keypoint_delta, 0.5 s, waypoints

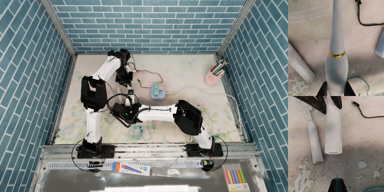R -81 842 415, -10 67 74, 99 14 1, 4. L -88 824 539, 24 97 -8, 97 -24 -2, 23. Camera 930, 1 87 49, 100 -1 0

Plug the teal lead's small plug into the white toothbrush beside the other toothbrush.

R498495505505497504496495503 L500493499478506503523495503
